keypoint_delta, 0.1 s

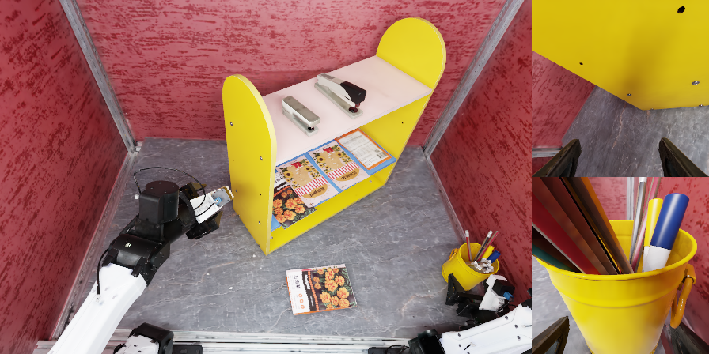R 573 824 322, 11 16 98, 99 3 -11, 88. L -124 613 433, 41 47 79, 51 60 -62, 67. Camera 871, 1 77 64, 100 -2 0

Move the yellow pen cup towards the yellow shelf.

R504498501504505501512499494 L500500500502502497498497503
